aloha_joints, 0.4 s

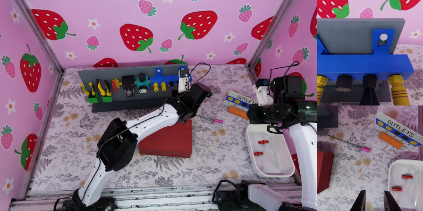R joints -6 65 78 -74 -3 -6, 254 -327 263, 50 0 -87, 0 -100 0, 27. L joints -54 129 110 -20 -50 -31, 448 -87 193, 91 6 -41, 6 -100 -1, 0. Camera -90 42 874, 55 -4 -84, -5 -100 1
[-0.941, 2.247, 1.927, -0.344, -0.872, -0.544, 0.00, -0.108, 1.136, 1.356, -1.299, -0.046, -0.111, 0.29]

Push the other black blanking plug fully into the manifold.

[-0.937, 2.250, 1.936, -0.331, -0.860, -0.540, 0.00, -0.108, 1.136, 1.356, -1.299, -0.046, -0.111, 0.29]
